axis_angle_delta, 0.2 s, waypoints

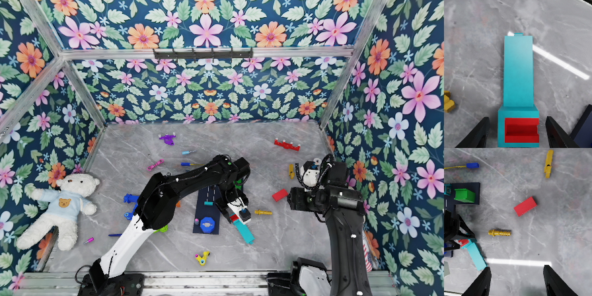R 219 -307 182, 45 19 -87, 0 -98 -21, 57. L 226 -110 30, -43 -25 -87, -50 87 -1, 61. Camera -119 -67 883, 62 1 -78, 0 -100 -1

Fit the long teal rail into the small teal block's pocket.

right position: -1.1 3.6 -1.9; rotation: -0.34 -0.22 0.91 6.8; gripper: 5.6
left position: 1.3 1.0 2.7; rotation: 0.32 0.73 0.61 0.3; gripper: 6.2
